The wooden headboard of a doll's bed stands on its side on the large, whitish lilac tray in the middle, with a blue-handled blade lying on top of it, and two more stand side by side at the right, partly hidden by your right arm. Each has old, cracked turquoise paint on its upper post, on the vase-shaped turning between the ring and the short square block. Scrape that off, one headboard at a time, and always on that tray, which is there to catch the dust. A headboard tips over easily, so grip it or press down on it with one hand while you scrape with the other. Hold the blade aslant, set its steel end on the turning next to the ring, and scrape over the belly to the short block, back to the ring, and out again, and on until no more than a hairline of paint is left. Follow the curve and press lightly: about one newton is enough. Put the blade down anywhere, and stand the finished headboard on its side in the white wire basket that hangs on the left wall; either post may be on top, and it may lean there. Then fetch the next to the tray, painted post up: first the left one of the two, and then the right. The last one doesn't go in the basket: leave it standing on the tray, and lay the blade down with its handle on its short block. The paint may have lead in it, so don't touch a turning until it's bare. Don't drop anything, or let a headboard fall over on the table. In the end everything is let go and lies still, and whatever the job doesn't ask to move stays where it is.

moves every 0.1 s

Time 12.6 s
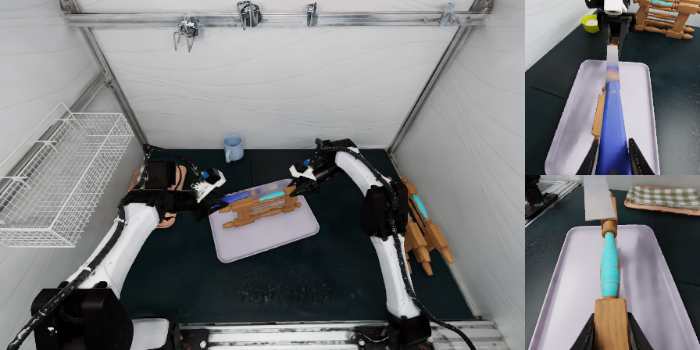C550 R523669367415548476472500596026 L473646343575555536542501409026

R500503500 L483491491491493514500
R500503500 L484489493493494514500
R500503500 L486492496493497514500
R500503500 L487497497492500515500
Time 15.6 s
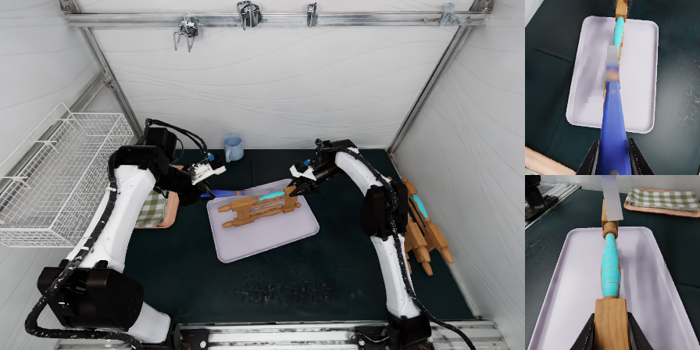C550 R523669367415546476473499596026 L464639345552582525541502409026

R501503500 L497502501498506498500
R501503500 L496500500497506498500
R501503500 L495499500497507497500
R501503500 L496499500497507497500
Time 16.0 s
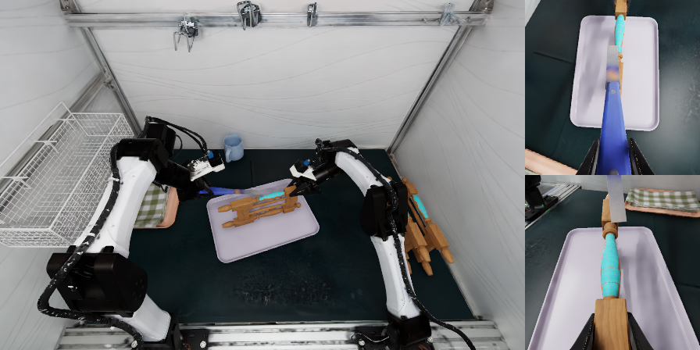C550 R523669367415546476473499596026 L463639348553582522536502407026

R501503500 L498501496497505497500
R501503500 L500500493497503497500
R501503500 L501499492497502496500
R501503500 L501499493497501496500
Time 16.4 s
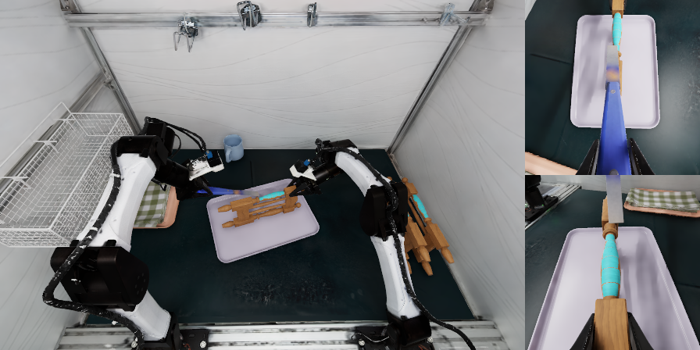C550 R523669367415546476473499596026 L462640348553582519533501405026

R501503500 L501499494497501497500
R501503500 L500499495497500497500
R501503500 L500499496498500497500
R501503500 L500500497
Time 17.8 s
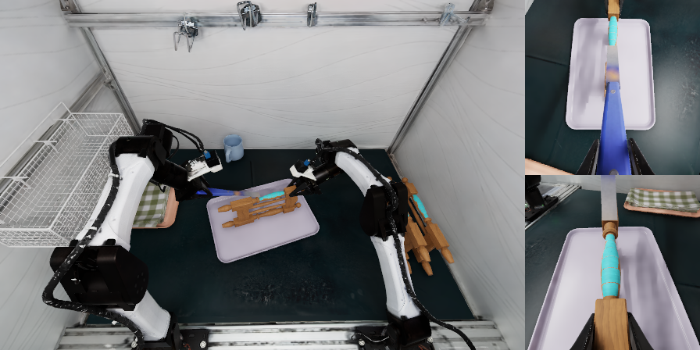C550 R523669367415546476473499596026 L462640347556581518532498405026

R501503500
R501503500
R501503500 L500501501499498503500
R501503500 L500503501499497505500
R501503500 L502504501498497506500
R501503500 L503505501498496507500
R501503500 L504505501498497507500
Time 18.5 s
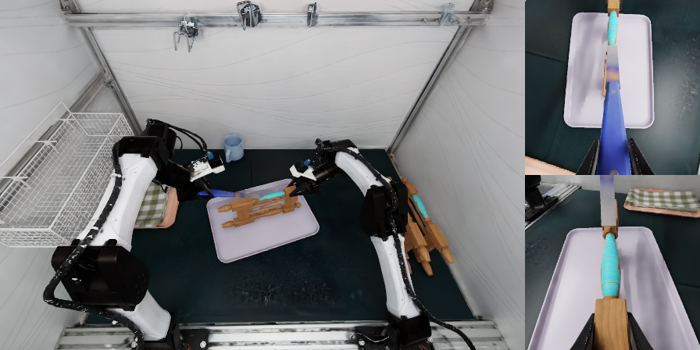C550 R523669367415546476473499596026 L463641346553583516533497406026

R501503500 L503505501498497507500
R501503500 L499504502499496507500
R501503500 L496503502499496506500
R501503500 L498502504500496505500
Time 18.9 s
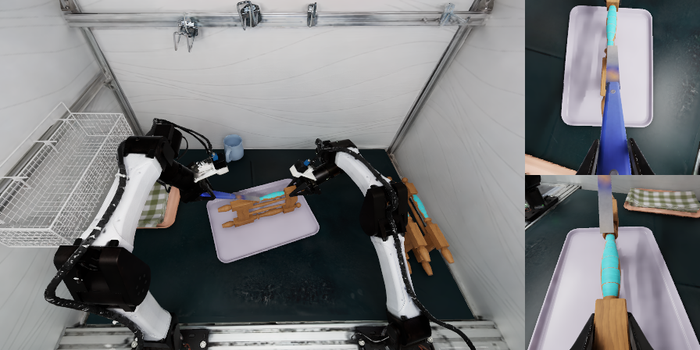C550 R523669367414546476473499596026 L464642346550585515535497406026

R501503500 L501501505500496504500
R501503500 L506501506501495504500
R501503500 L510500506501495503500
R501503500 L514499507501495503500
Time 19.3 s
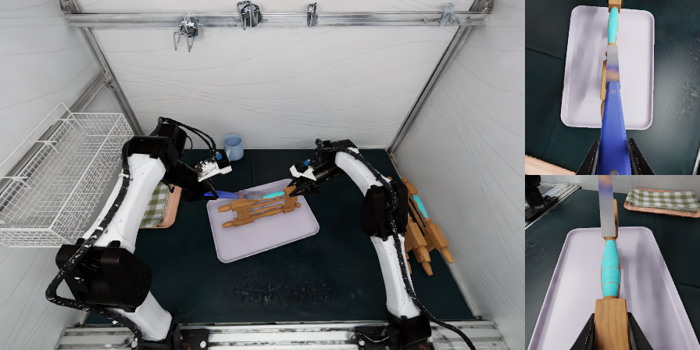C550 R523669367414546476473499596026 L467642346549586516536496407026

R501503500 L518499507501495502500
R501503500 L520498508501494502500
R501502500 L525499510502493501500
R501503500 L532500512502493501500
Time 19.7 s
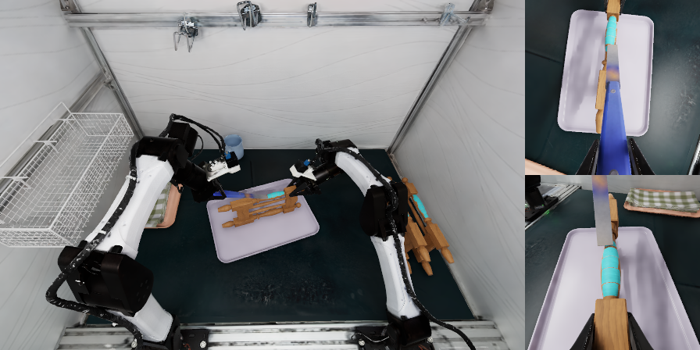C550 R523669367414546476473499596026 L474641346548586517539497408026

R501503500 L529501512501491502500
R501503500 L524502511501487503500
R501503500 L524503510500486504500
R501503500 L525503508500485505500
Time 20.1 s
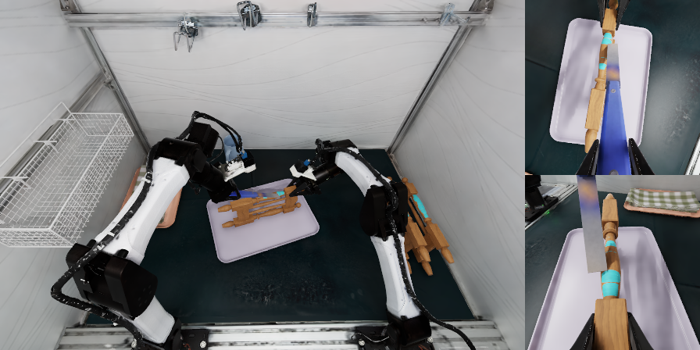C550 R523669367414546476473499596026 L483641346546587519545496411026

R501503500 L524504506500485505500
R501503500 L518503506501487504500
R501503500 L513502507502490503500
R501503500 L501502509502496502500
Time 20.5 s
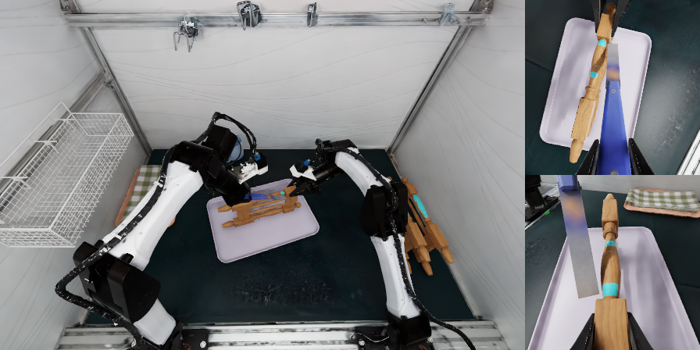C550 R523669367414546476473499596026 L490641344542588520551496414026

R501503500 L491502510503501502500
R501503500 L478502511503506501500
R501502500 L468502510503510500500
R501502500 L461503508503511500500
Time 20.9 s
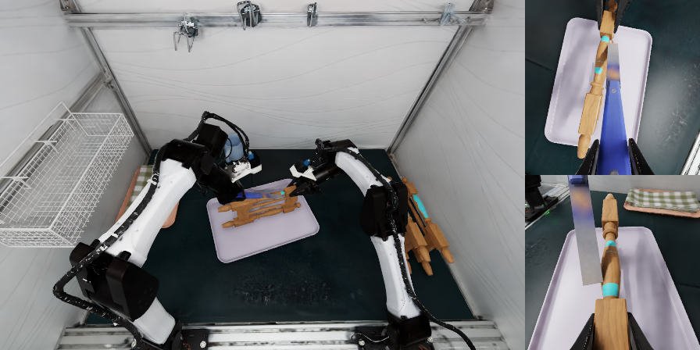C550 R523669367414546476473499596026 L484641345545587519546496411026

R501503500 L457504506503510502500
R501503500 L458506502502509504500
R501502500 L460507498500509504500
R501502500 L466507495499508504500
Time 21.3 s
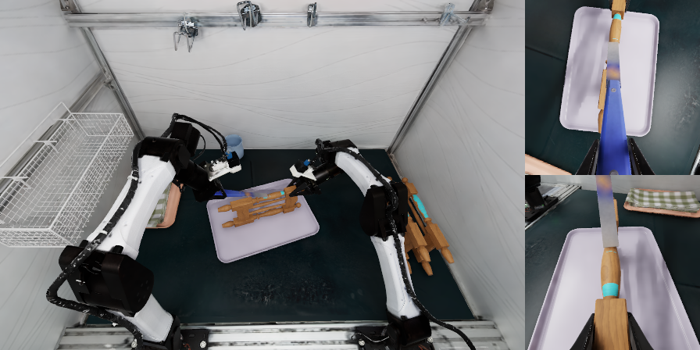C550 R523669367414546476473499596026 L470641347545587518541498409026

L470506494499507504500
L477505495499505503500
L481505496499504503500
L488504498499502502500
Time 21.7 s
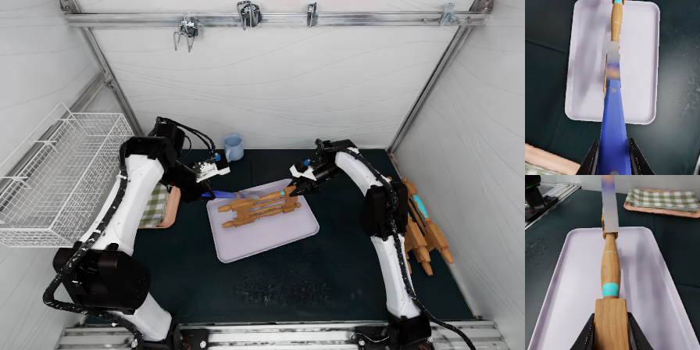C550 R523669367414546476473499596026 L464642346545587518537500407026

L491505499498500503500
L499504501498498503500
L505504502498497503500
L515503504498495502500
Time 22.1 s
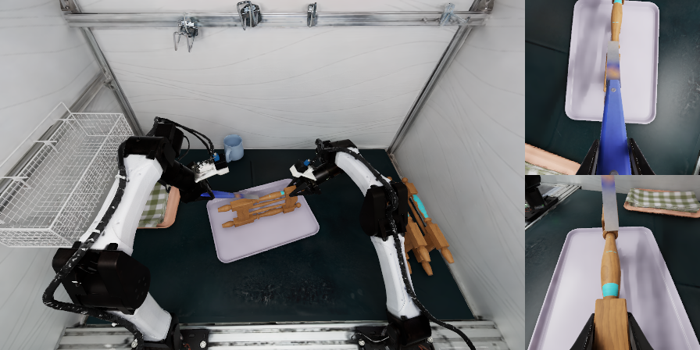C550 R523669367414546476473499596026 L464642346546587517537499407026

L522503506498494502500
L528502508499492502500
L529501511500490502500
L530501511500487502500
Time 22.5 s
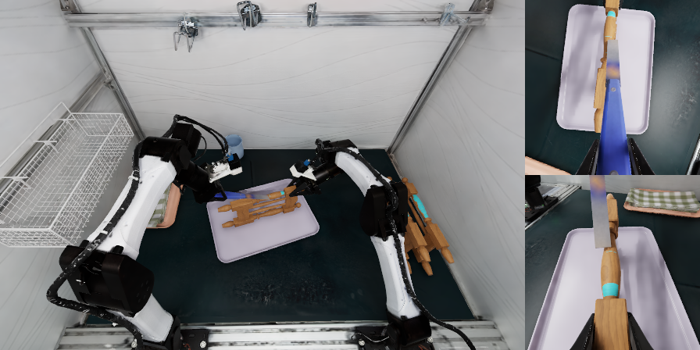C550 R523669367414546476473499596026 L474642345545588517540497408026

L532502510500485503500
L533502507500484504500
L533503505500483505500
L526503504500483505500
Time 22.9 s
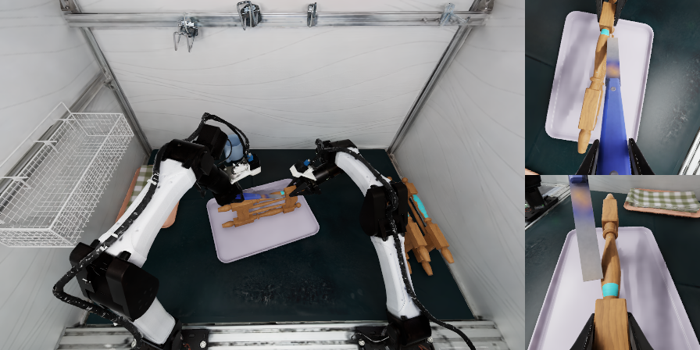C550 R523669367414546476473499596026 L486642344541589519548496412026

L520503505500483504500
L512502507501488503500
L508501507502493502500
L495498513504498500500
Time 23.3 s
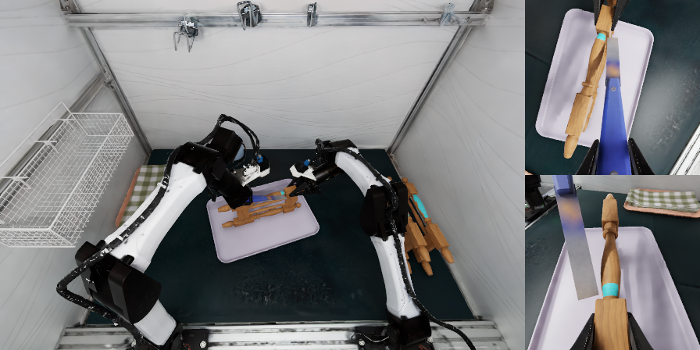C550 R523669367414546476473499596026 L491642342538590520554495416026

L484495518506502498500
L473492518508507493500
L466489515510510490500
L470488511511510491500
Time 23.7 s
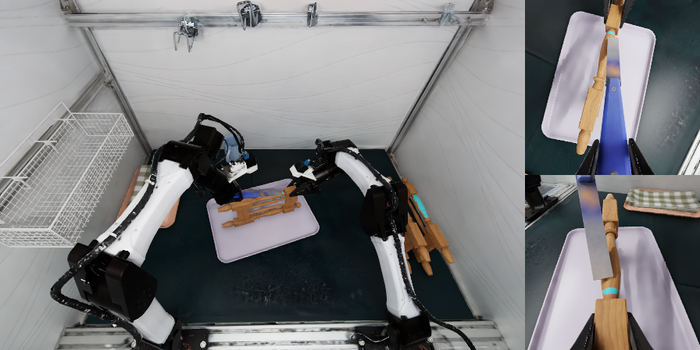C550 R523669367414546476473499596026 L482642346545587520551493414026

L476485504512508492500
L486484499511508492500
L489485496510507492500
L490486499509505492500
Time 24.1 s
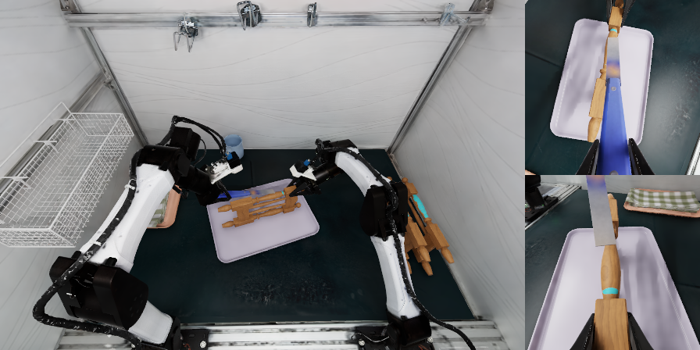C550 R523669367414546476473499596026 L475640345552582522546494411026

L490489501508504494500
L493490501508503495500
L495490501507503495500
L494490500507503495500
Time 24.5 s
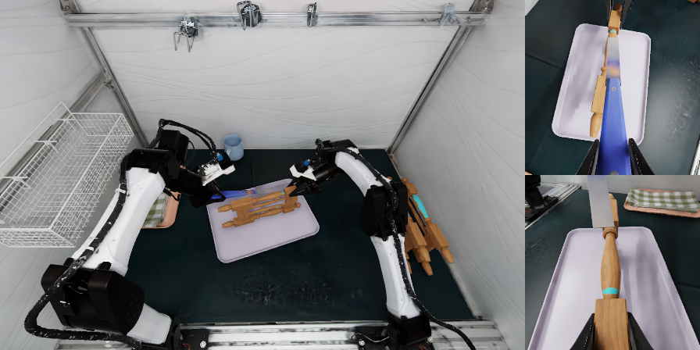C550 R523669367414546476473499596026 L472640344557579523544495410026

L493489501507502496500
L494491501506502496500
L498491501506502497500
L500492502505501498500
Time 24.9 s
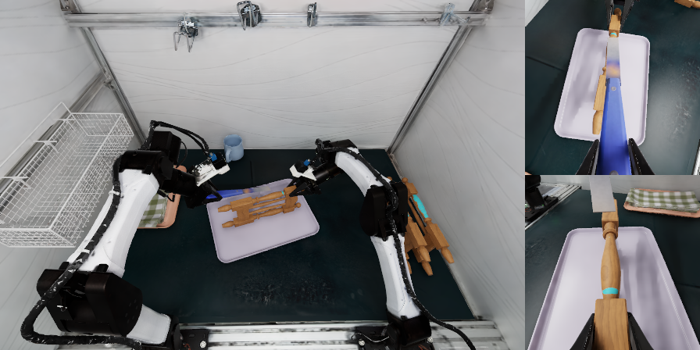C550 R523669367414546476473499596026 L469639343559577524543495410026

L501493502504501499500
L501493503504501499500
L501493503504501499500
L500493503504500500500
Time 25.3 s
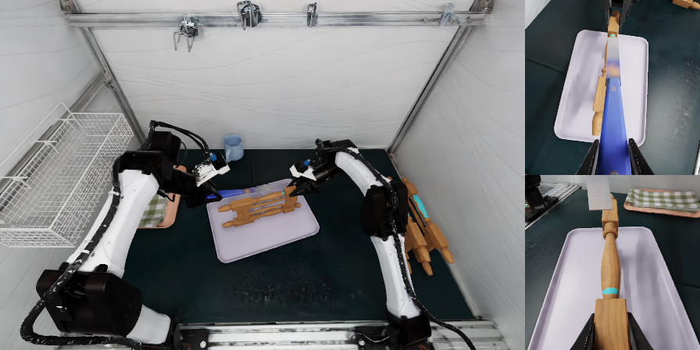C550 R523669367414546476473499596026 L470638343560576525542496409026

L500494503504500500500
L500495502
L500498502
L499500501
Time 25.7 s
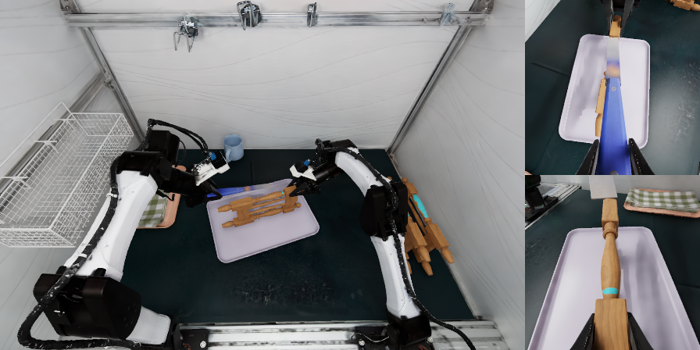C550 R523669367414546476473499596026 L470637344560575527542499409026

hold
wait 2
L492504503499503503500
L486506505498505506500
L486507506497506506500
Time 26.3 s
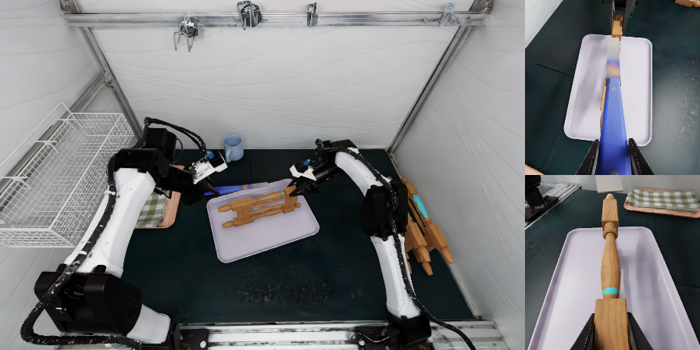C550 R523669367414546476473499596026 L468636346559576527540501408026

L486512504496506507500
L488514500494506507500
L488513499495506507500
L488512500495505507500
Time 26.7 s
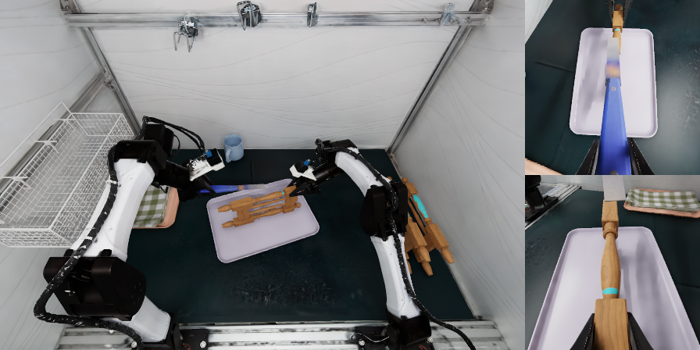C550 R523669367414546476473499596026 L464637347558578523535502406026

L488512499495505507500
L488512500495504507500
L488512500495504506500
L491512498494503505500
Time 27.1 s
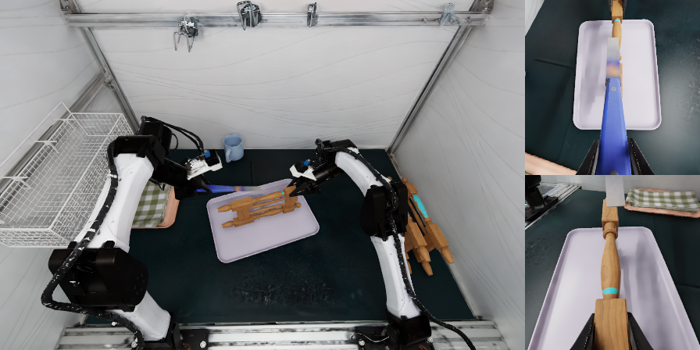C550 R523669367414546476473499596026 L462638348555581521531503405026

L494510497494502504500
L496509497495501503500
L497508497495500503500
L497508497495500503500
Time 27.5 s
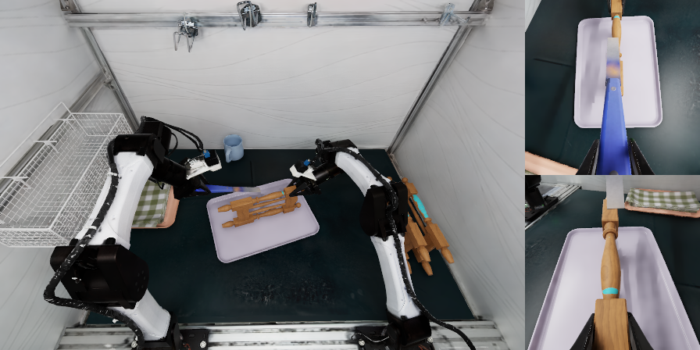C550 R523669367414546476473499596026 L461639348554582520529503404026

L497508497495500503500
L498507498496500502500
L499505498
L500502499
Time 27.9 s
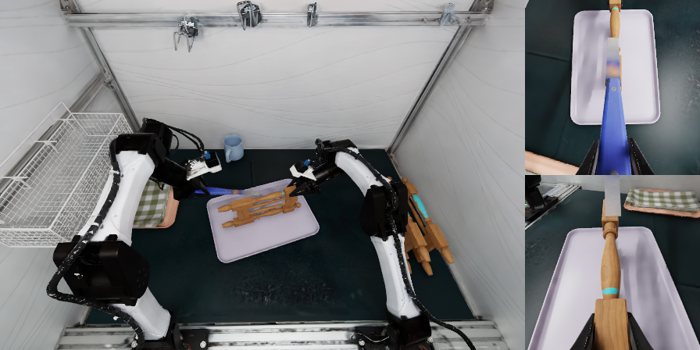C550 R523669367414546476473499596026 L460641348553583517530501404026

hold
hold
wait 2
L502503500499499503500
L503505500498498506500
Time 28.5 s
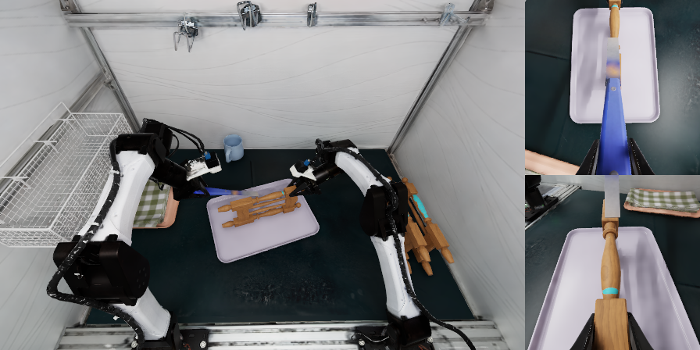C550 R523669367414546476473499596026 L460641348551584516530500405026

L503506500498497507500
L505506500498497507500
L504505500498497506500
L504505500498497505500
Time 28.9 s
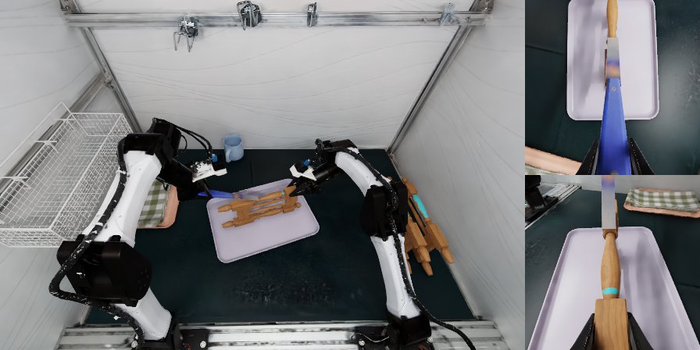C550 R523669367414546476473499596026 L462643347546588515530500405026

L501504500498496504500
L497504501499496504500
L498503502499496504500
L501503502499495504500
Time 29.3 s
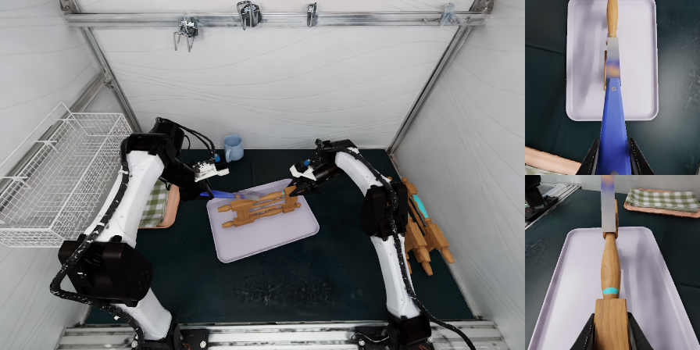C550 R523669367414546476473499596026 L463643347545588514531500405026

L506503503499495503500
L511503504499494503500
L517502505500493502500
L523501507500493501500
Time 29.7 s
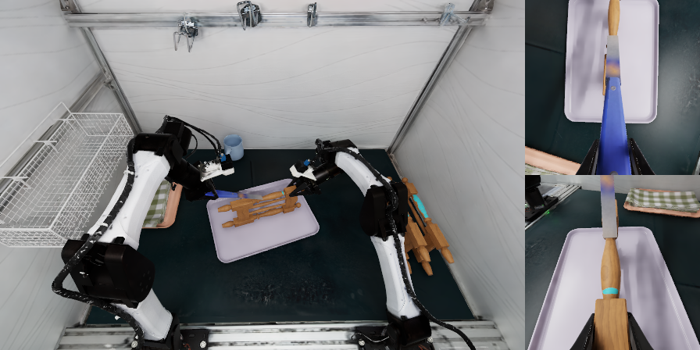C550 R523669367414546476473499596026 L467643347543589515534500406026

L529500507501491500500
L530500507500489500500
L532501506500487501500
L533501504500485502500
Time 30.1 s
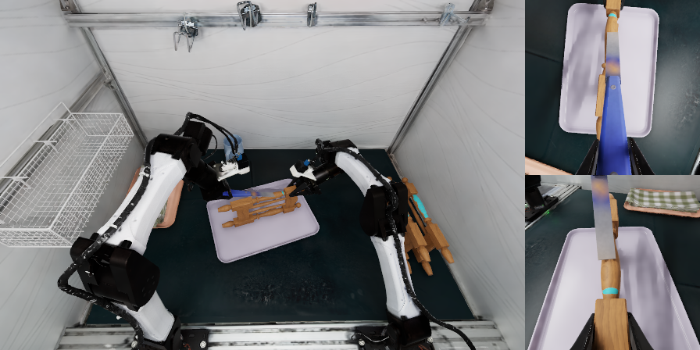C550 R523669367414546476473499596026 L478643347541590517539499408026

L532502502500484503500
L530502500500483503500
L522502500500484502500
L516502501500486502500
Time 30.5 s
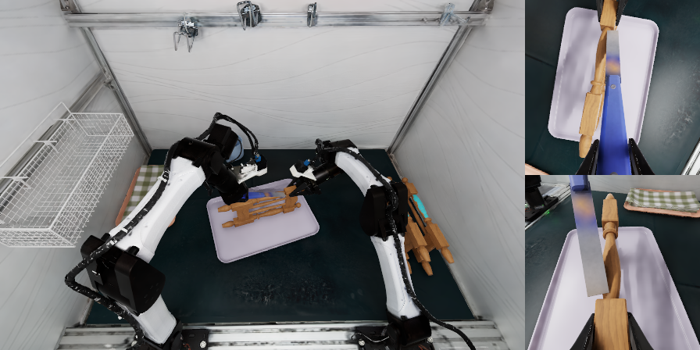C550 R523669367414546476473499596026 L488643345536591519548499412026

L509501502501490501500
L506501502501493501500
L499501504502499500500
L492502505502504500500
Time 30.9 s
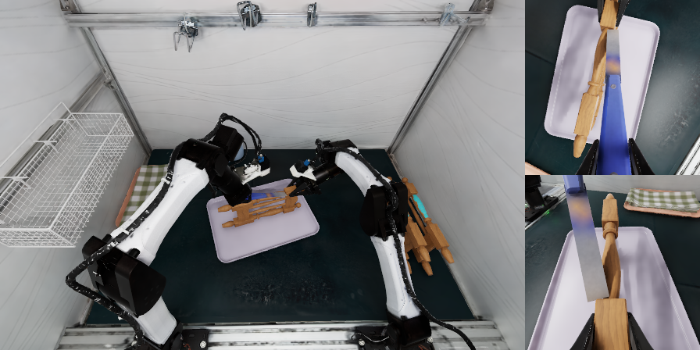C550 R523669367414546476473499596026 L489643345535592520551499414026

L478502508502509499500
L468502508502513498500
L459502506502513498500
L459503502501514498500
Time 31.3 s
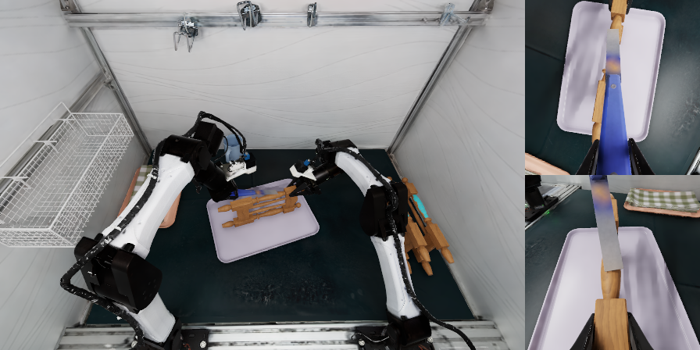C550 R523669367414546476473499596026 L478643348537591519544501410026

L463504496500513500500
L466505493499512500500
L471505492499510500500
L473505492499508500500
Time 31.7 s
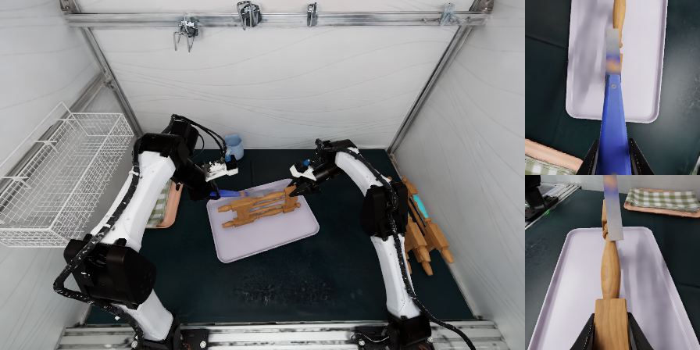C550 R523669367414546476473499596026 L466644348537591516537501407026

L481504492499507499500
L488503492499507498500
L487499493500506495500
L482496495500504493500
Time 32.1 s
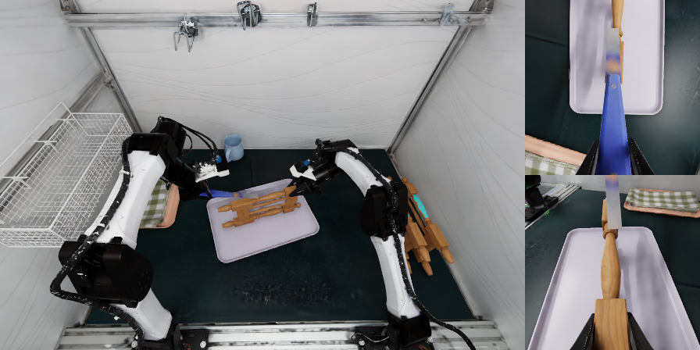C550 R523669367414546476473499596026 L460643347539591516532502405026

L494491495502501489500
L512486495504498485500
L525486495504498485500
L527485494505497487500
